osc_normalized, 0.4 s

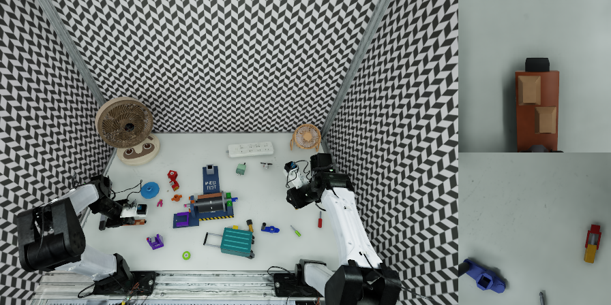R 253 -284 173, 33 22 -92, 46 -89 -4, 43. L 213 346 40, 2 -25 -97, -100 -7 0, 11. Camera -114 -60 871, 64 1 -77, 1 -100 -1

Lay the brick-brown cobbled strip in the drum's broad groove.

[0.041, 0.127, -0.071, 0.130, 0.067, 0.239, 0.31, 0.040, -0.274, 0.231, -0.009, 0.030, 0.010, 1.00]
